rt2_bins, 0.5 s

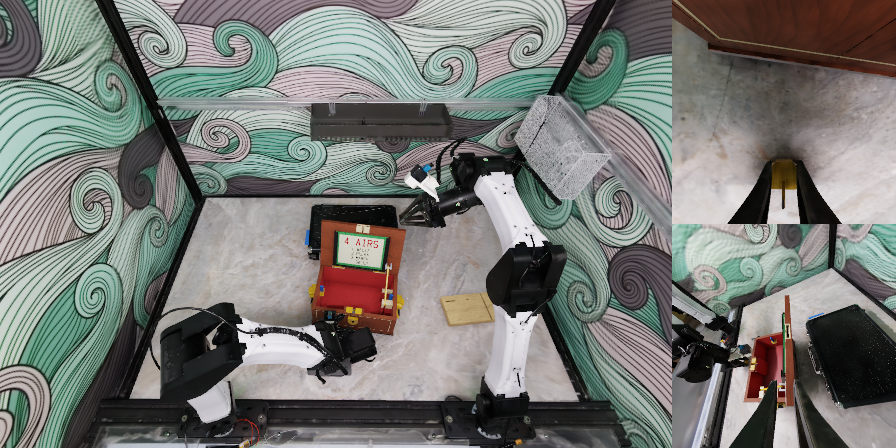R 394 -126 273, -4 88 -48, 93 -15 -35, 18. L 130 60 14, 26 1 -97, 0 -100 -1, 25. Camera -139 40 871, 65 1 -76, 0 -100 0

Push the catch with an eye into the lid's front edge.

0 128 128 128 128 128 128 202 128 129 131 130 129 128 255
